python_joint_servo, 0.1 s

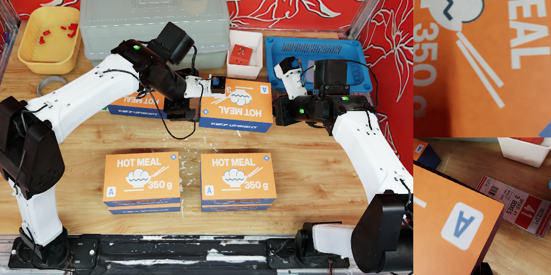R joints 3 75 55 -36 -27 -10, 325 -213 160, 49 47 -74, 43 -86 -27, 0. L joints -38 109 97 -52 19 53, 326 -25 163, 13 -50 -86, -98 6 -18, 70. Camera -128 -16 852, 47 -4 -88, -1 -100 5
right.servo_j([0.044, 1.302, 0.963, -0.633, -0.467, -0.171])
right.gripper.move(0.000)
left.servo_j([-0.672, 1.900, 1.692, -0.903, 0.324, 0.932])
left.gripper.move(0.070)

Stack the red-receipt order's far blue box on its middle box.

right.servo_j([0.067, 1.136, 0.983, -0.845, -0.591, -0.203])
left.servo_j([-0.759, 1.752, 1.629, -0.832, 0.344, 0.848])
